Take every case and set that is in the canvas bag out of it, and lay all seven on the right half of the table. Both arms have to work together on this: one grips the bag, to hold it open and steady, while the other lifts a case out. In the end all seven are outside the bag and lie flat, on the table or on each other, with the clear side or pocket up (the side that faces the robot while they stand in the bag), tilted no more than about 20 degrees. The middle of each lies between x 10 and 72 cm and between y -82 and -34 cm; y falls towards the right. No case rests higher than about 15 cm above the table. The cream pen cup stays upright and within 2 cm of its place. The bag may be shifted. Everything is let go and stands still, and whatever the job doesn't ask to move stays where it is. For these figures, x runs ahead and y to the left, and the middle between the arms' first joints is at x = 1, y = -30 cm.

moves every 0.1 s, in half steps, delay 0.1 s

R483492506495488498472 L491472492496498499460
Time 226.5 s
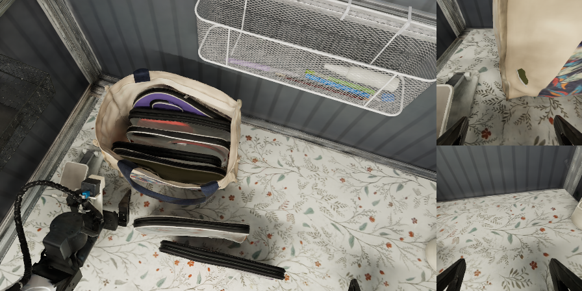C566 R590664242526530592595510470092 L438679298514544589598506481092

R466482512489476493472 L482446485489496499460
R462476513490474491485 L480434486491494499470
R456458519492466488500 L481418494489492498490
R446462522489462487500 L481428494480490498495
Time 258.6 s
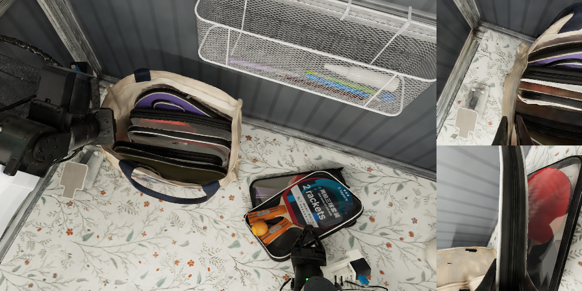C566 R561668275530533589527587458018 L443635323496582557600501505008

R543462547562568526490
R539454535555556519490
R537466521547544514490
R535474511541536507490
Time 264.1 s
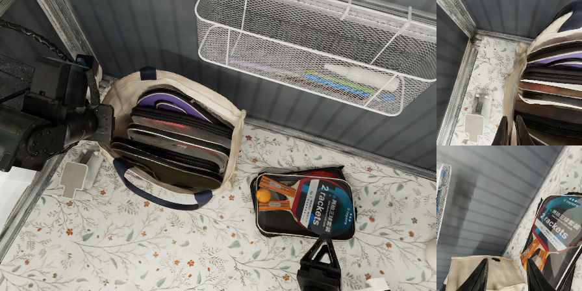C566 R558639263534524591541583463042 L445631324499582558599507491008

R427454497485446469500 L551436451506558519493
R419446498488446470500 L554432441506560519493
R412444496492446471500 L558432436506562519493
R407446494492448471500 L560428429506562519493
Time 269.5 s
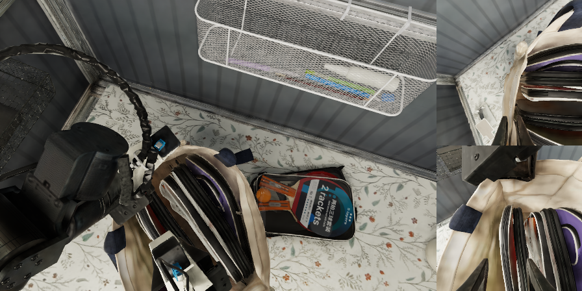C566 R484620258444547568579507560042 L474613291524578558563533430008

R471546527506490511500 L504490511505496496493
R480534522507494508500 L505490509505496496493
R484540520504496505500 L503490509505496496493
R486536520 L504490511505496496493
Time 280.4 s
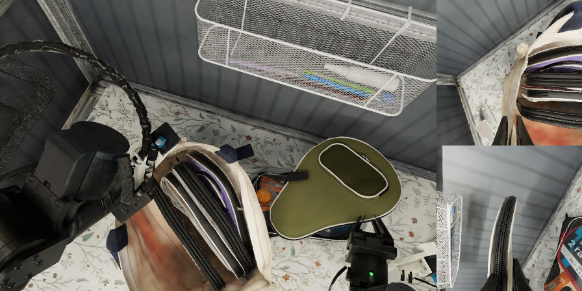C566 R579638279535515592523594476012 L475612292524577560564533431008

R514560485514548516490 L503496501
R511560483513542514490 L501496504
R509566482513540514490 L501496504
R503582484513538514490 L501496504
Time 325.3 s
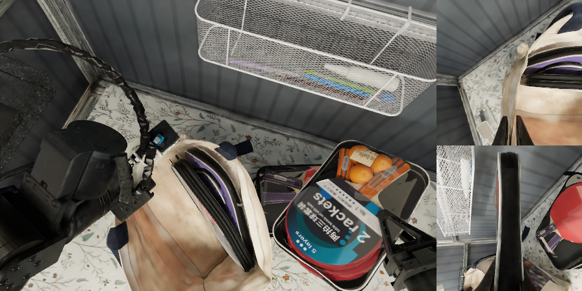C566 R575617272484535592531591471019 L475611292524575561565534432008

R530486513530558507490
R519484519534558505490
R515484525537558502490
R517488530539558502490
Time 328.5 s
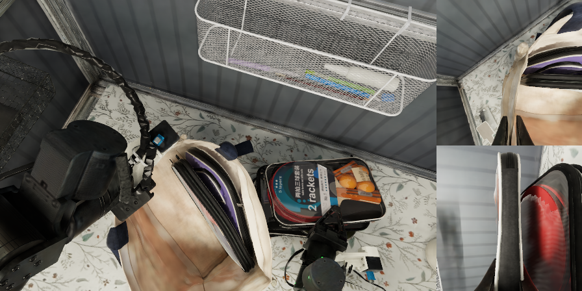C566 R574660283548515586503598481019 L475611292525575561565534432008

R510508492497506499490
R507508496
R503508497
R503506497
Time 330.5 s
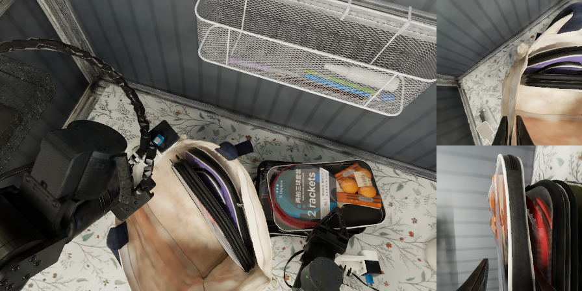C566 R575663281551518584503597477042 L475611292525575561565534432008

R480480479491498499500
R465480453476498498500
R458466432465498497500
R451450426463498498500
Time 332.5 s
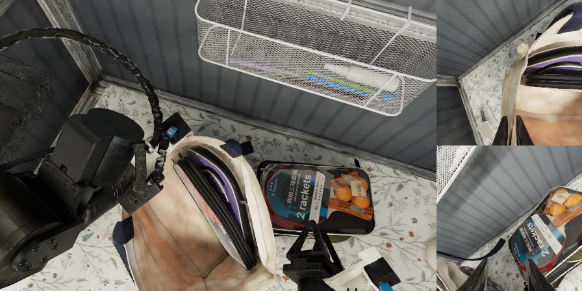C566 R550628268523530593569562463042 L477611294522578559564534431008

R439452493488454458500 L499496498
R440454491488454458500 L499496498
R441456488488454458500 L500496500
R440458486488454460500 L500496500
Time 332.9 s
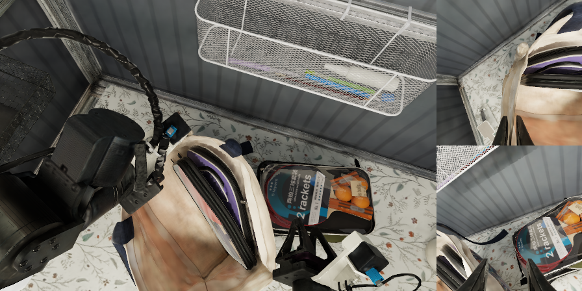C566 R542622269510533594588542477042 L477611294521578559565534432008

R440458486490454459500
R440460486490454459500
R442464486490454459500
R442468486490454459500
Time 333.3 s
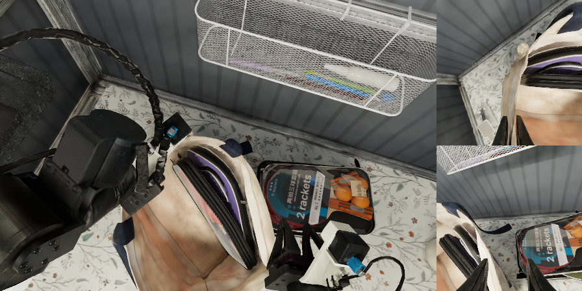C566 R535615268498535594597523493042 L477610294521578559565534432008

R441478488488452458500
R439488489486452458500
R440498491485452456500
R439504489483454457500
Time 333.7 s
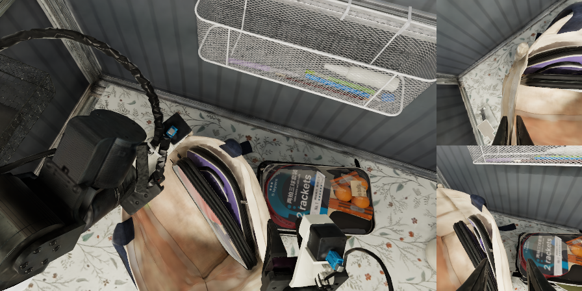C566 R529610268488539591599503512042 L477610294521578559565534432008

R439506487485454456500
R439508487486452458500
R440514486486452458500
R439536493486454460500
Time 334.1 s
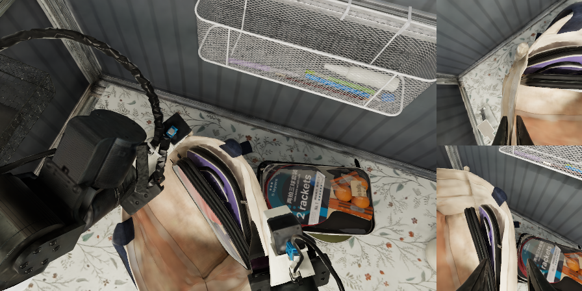C566 R522608268479546586594484531042 L477610294521578559565534432008

R435556497486454460500
R442580503488466472500
R452586508492476484500
R463578508496486493500
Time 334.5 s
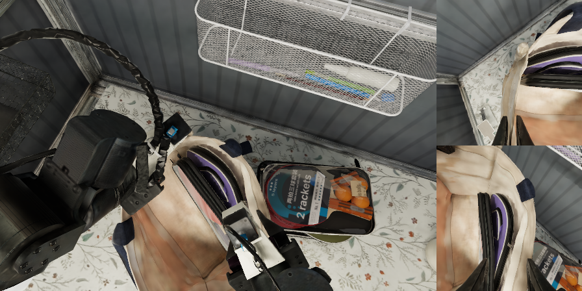C566 R516616269474554580584472546042 L477610294521578559565534432008

R471554508497490499500
R470540512501492502500
R472532512503494503500
R472536510501494504500
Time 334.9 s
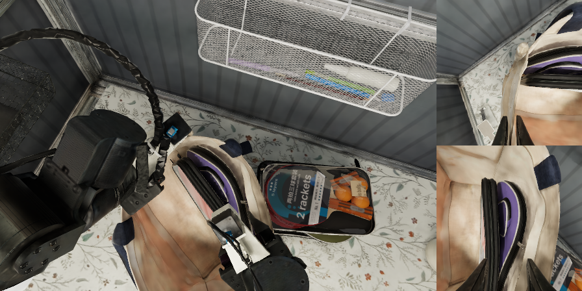C566 R514625271474556579582470548042 L477610294521578559565534432008

R473538507499494503500
R475534506499494503500
R479528505499494503500
R478526503499494503500
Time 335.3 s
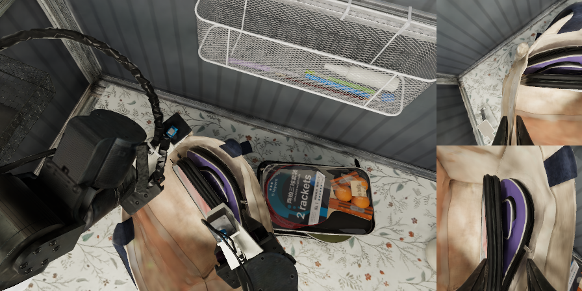C566 R512629272473556579582470549042 L477610294521578559565534432008

R478528503
R478530503
R479528501
R481522500
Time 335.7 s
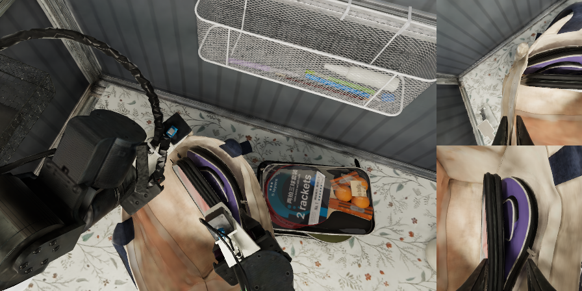C566 R511632273473555579582470549042 L477610294521578559565534432008

R482516498
R482514498
R482516496
R484516495
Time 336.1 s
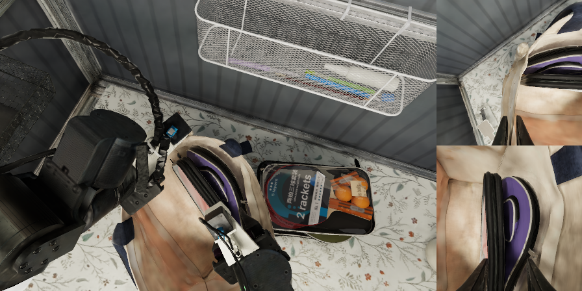C566 R511632273473555579582470549042 L477610294521578559565534432008

R486516496
R491512499
R496504499
hold
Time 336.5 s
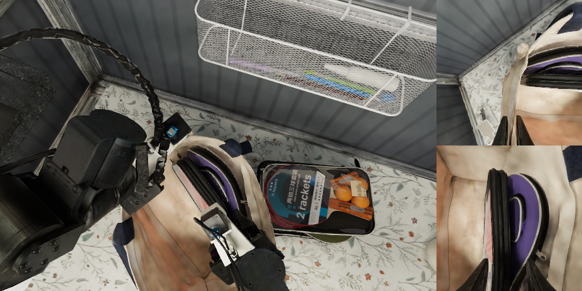C566 R510634273472556578581471551042 L477610294521578559565534432008

hold
hold
hold
hold
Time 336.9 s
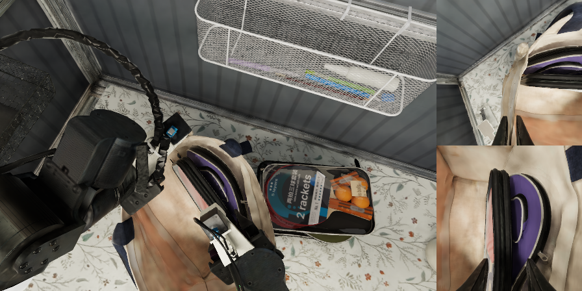C566 R509634273471556577581471551042 L477610294521578559565534432008

R494514506
R488530515502498499500
R482544521
R479550524
R479540524
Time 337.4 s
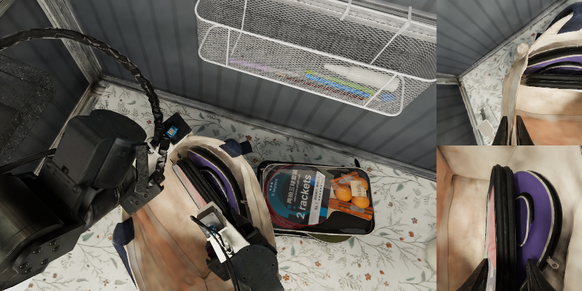C566 R507640275470556577580471552042 L477610294521578559565534432008

R481530524
R494520519
R496520518499502503500
R493512517498500505500
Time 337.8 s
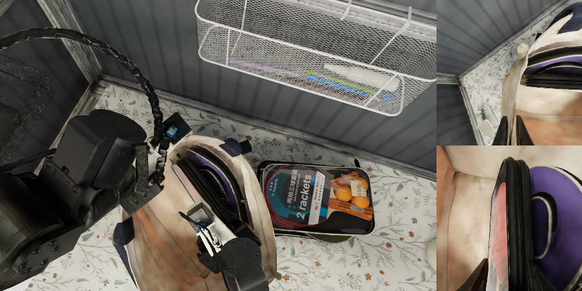C566 R503644277469556577579471553042 L477610294521578559565534432008

R489510518496500508500
R491506516496500506500
R490506514492500509500
R489508512489498512500
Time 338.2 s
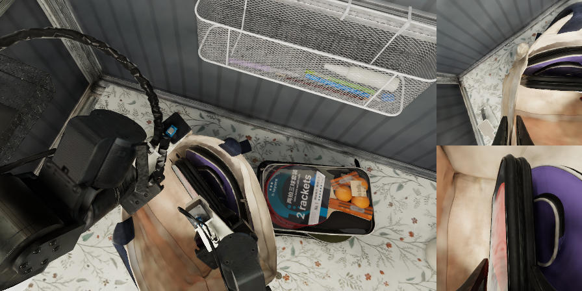C566 R502645279467555577580473554042 L477610294520578560565535433008

R487508511487496513500
R484510510486496513500
R487506505487496511500
R492504503490498508500
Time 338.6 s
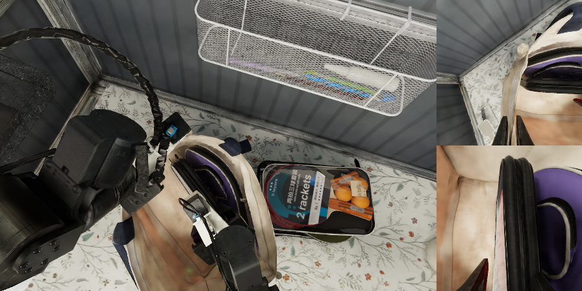C566 R499646280463556574580479556042 L477610294520578560565535433008

R498502501491498505500
R501500502493500504500
R501500502494500502500
R503500503494500502500
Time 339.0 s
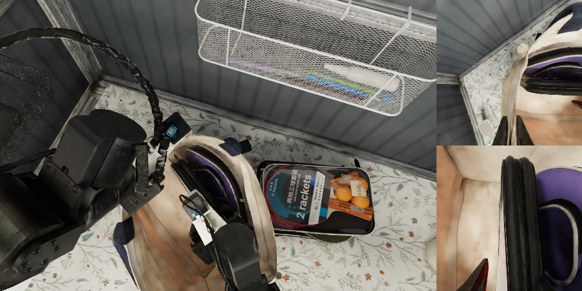C566 R498646280461557573580481557042 L477610294520578560565535433008

hold
hold
R503500501498500501460
R503500501500502500460
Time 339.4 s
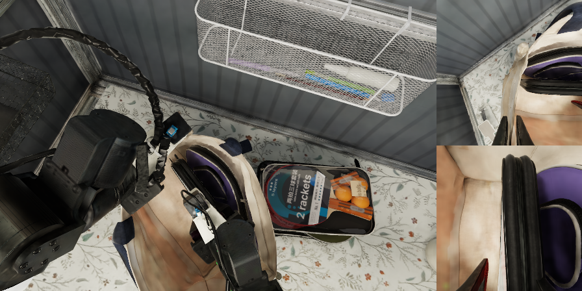C566 R498646280460558571580484558022 L477610294521577560565535432008

R500502500500500500479
R504502501501502496484
R504502501501502496484 L499502496
R504502501501502497484
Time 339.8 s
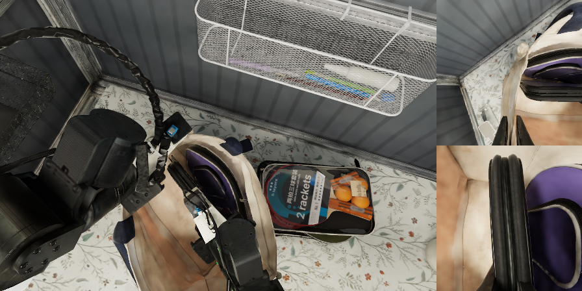C566 R498646280459558570580485559017 L478610295521577560565535432008

R504484499496504506490
R504468494489506517490
R502450489481508525490
R500436487479510532490
R494416483481510538490 L494500502
R486400477485510543490 L493498504
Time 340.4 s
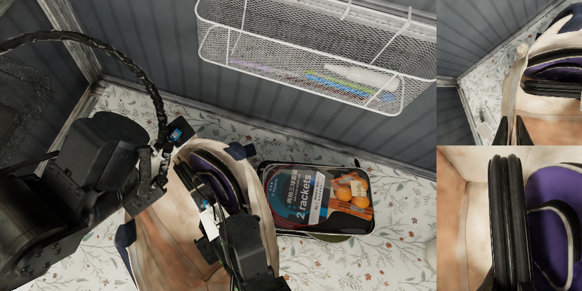C566 R500643279459563566584497554017 L479610293523578558563534430008

R481388470486508547490 L491498505
R482378466487508549490 L492498507
R490360463488504553490 L494496508
R500346462490500556490 L495494510
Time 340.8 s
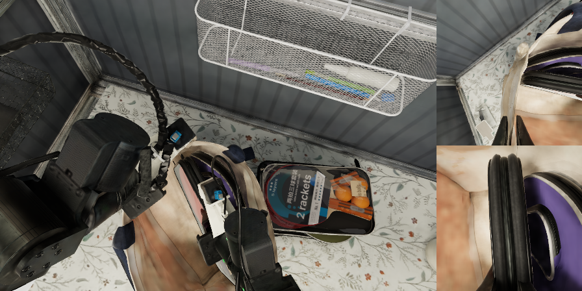C566 R500638278456564562587514547017 L479611292522579557563533430008

R499360465495496548490 L497494510
R507352464498492545490 L497496510
R512342462500488544490 L496496508
R504356461503488539490 L496498506
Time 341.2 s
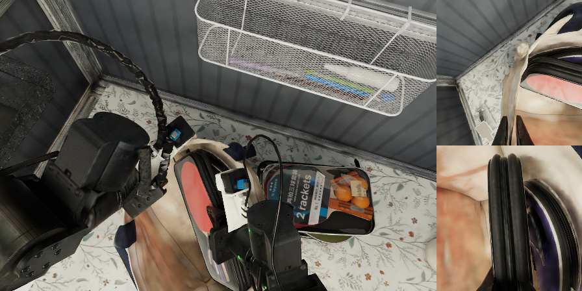C566 R504629277448562559585531543017 L479610293524578559565532431008

R515352463504486537490 L491502505500498506493
R522358459501486535490 L488510502497500510493
R537346460498482539490 L487516500496500512493
R550352466497482541490 L487528498494500513493
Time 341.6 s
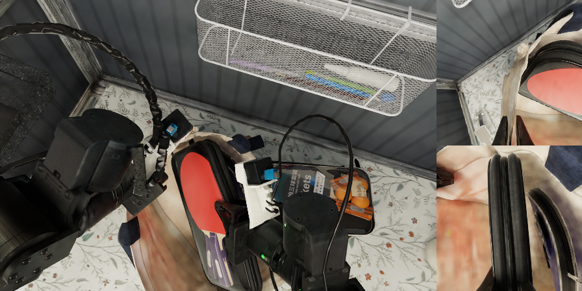C566 R508615276440556558580541544017 L480607294526575561566533433008

R561372473493480547490 L488528496491500511493
R562392477488478553490 L500522487489504504493
R529424473491478543490 L513516481489508498493
R502444470496480531490 L516512480490510497493
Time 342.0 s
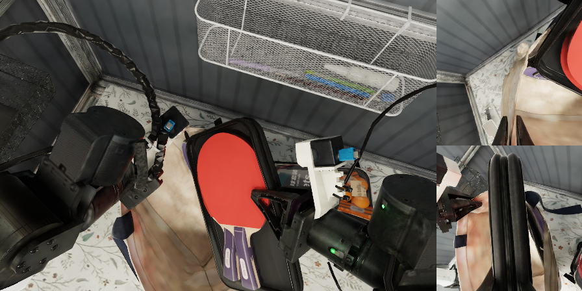C566 R522600278429545554569558543016 L476608296518575563567538436008

R483450468505484520490 L516512480490508497493
R478446472508484516490 L515510482490508497493
R479444475511486515490 L512510485493506498493
R480444477511486515490 L511508488495504498493
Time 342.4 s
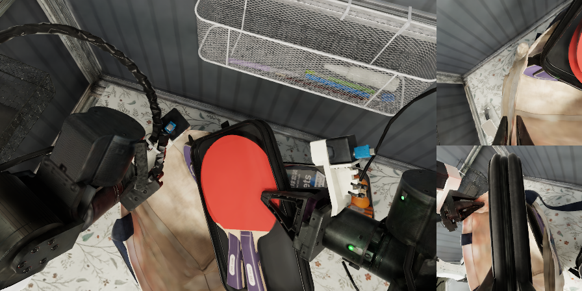C566 R523600276427545551567562541016 L477609295519577561566536434008

R480450479513488513490 L508504493
R485452482514490510490 L505504496
R489456487513492508490
R494462487512494504490
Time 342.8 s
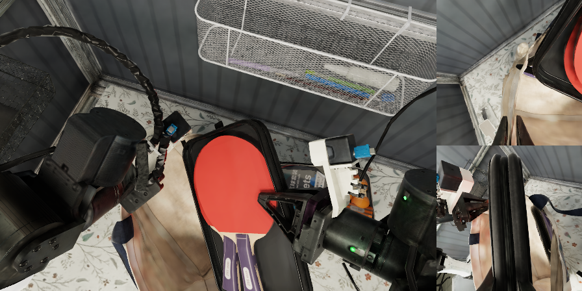C566 R521598275423541549562564544016 L477610295520578560565535433008

R496470489510498503490
R499476490507500502490 L497496499
R502484493 L497494499
L497494499
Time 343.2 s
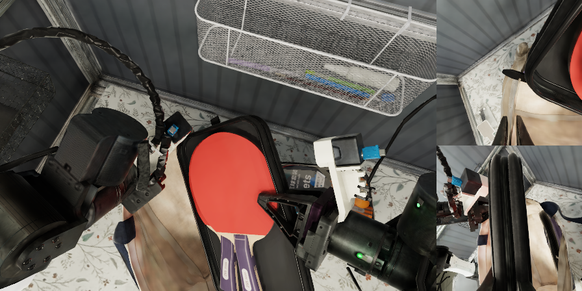C566 R520591273421536550560563550016 L478611295521578559565534432008

R503520508 L497494499
R501526510493502498490 L497494499
R501526510493502498490 L497494499
R503520509495502498490 L497494499
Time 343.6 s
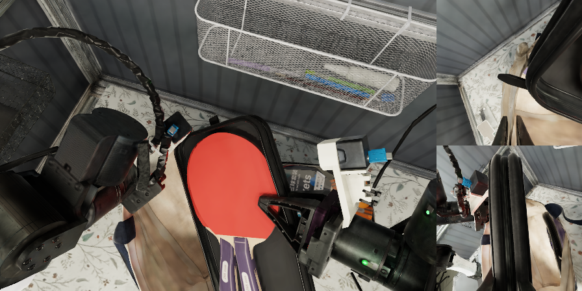C566 R520591273421536549559564549016 L478611295521578559565534432008

R503514509 L497494499
R503512509 L497494499
R503512508 L497496499
R503512508 L497496499
R503510508 L498496501
R502508506 L498496501
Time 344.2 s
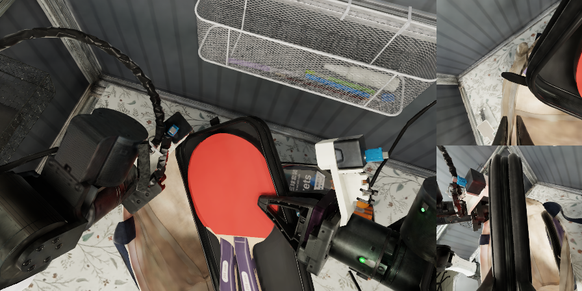C566 R520593273421537549560564549017 L478611294521578559565534432008

R501504502 L498496501
L498496501
R501496496 L498496501
R501494496 L498496501
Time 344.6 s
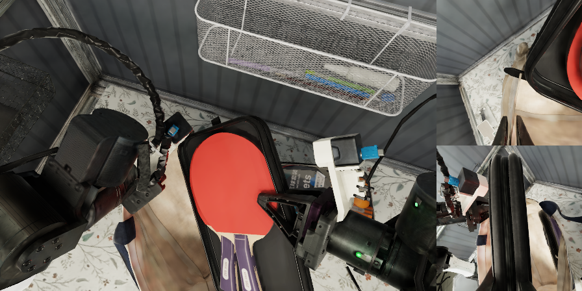C566 R520594274422538549561564547017 L478611294521578559565534432008

R499494496 L498496501
R499494496 L498496501
R499494496
R499494498
R499496498
R499494498
R528492488497502510490
R556488479493504517490
R576484470491504524490
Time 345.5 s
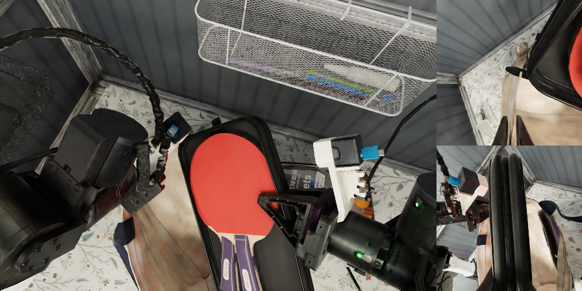C566 R523595274421538549560566545017 L477611294520578559565534432008

R585478458494508525490
R575474447498508526490
R561478437498504526490
R532474451501498521490
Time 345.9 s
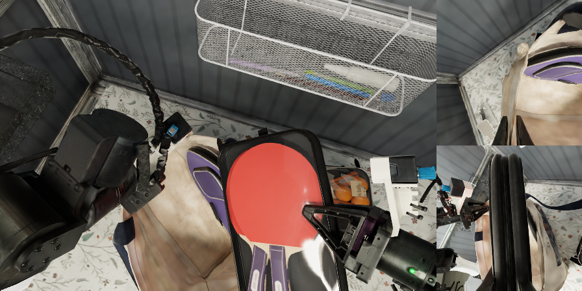C566 R539597269423534554557575534017 L477611294520578559565534432008

R531484454501500521490
R538502451499502522490
R551518440493506523490
R541504454498506518490
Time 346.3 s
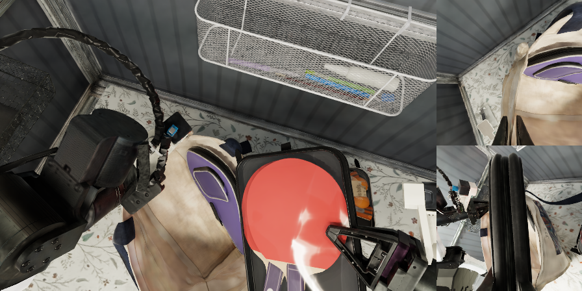C566 R547599262423529557552580529017 L477611294520578559565534432008

R538502455501506516490
R536508450500506519490
R540522438497506522490
R533512453498504520490
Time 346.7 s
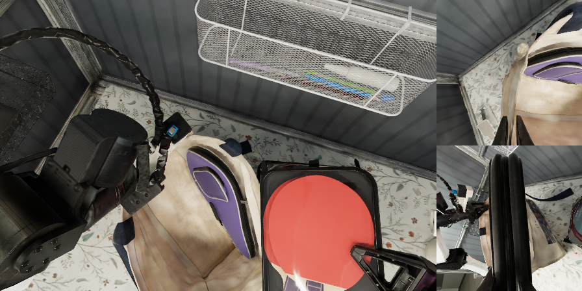C566 R555603256427526563550584524017 L477610294520578559565534432008

R531514456498506518490
R530522452498506520490
R534536440495508523490
R526524451496506518490
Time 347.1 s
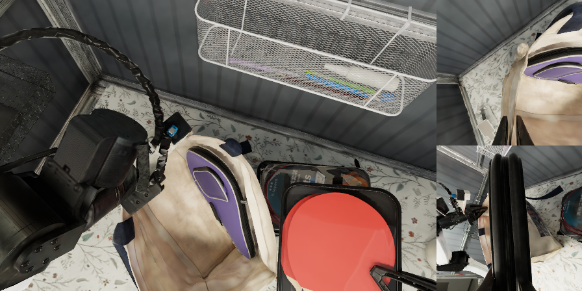C566 R563608249431523568546587518017 L477610294520578559565534432008

R522528454498506518490
R520536453498506518490
R522552442495508523490
R519536456496506518490
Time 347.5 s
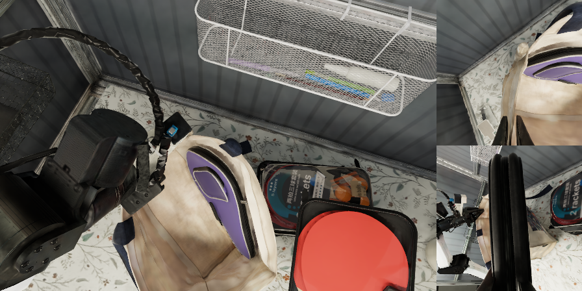C566 R569615243435521573542590512017 L477610294520578559565534432008

R513540458498506518490
R509546457499506515490
R507564445496508518490
R505544460495506516490
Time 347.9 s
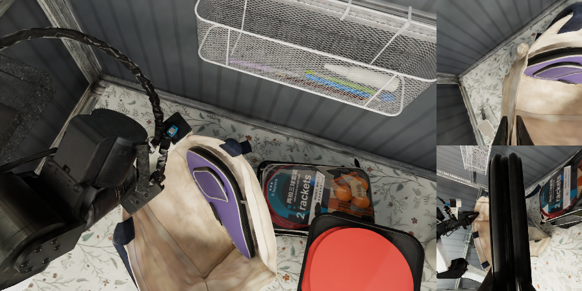C566 R573622238440520578540591508017 L477610294520578559565534432008

R502548463497506516490
R500554462497506516490
R500572451496508518490
R498554463495504516490
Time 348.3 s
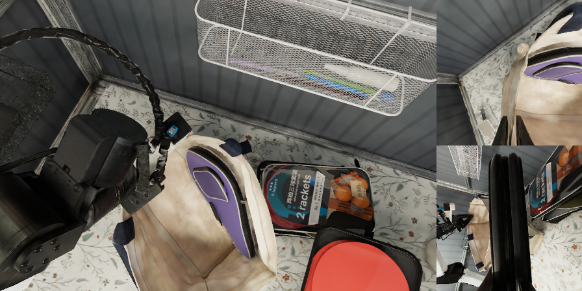C566 R575631232445519581537593502017 L477610294520578559565534432008

R497554465497504516490
R495558466498506513490
R494576458495508516490
R491558467497504516490
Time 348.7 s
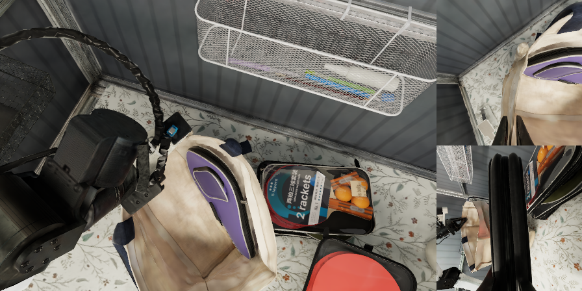C566 R577643227451520585533595496017 L477610294520578559565534432008

R492556471496506514490
R494562470498506513490
R494582464494510515490
R492564471494506515490
